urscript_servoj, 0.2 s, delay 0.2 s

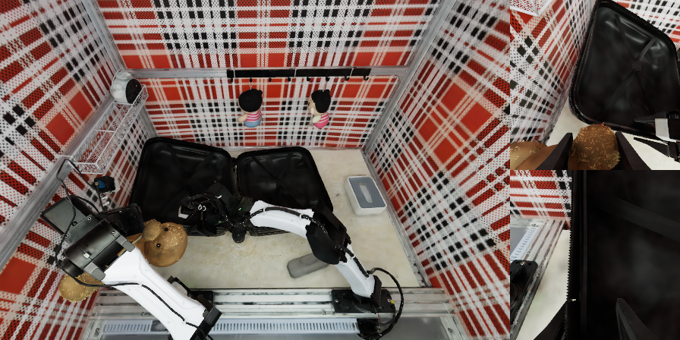R joints 63 130 106 -12 -29 -19, 211 285 166, -11 86 -50, 99 12 -1, 44. L joints 55 50 85 -83 28 27, 160 394 361, 72 22 -66, 29 -96 0, 39. Camera -121 55 878, 64 0 -77, -1 -100 -1
servoj([1.1081, 2.2691, 1.8544, -0.2025, -0.5108, -0.3289]) # right
rq_move(131) # right
servoj([0.9676, 0.8670, 1.4809, -1.4485, 0.4926, 0.4749]) # left
rq_move(145) # left

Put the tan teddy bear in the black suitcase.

servoj([1.0352, 2.0010, 1.6220, -0.3166, -0.5709, -0.4274]) # right
rq_move(130) # right
servoj([0.4404, 0.8719, 1.5688, -1.4271, 0.1901, 0.1658]) # left
rq_move(255) # left
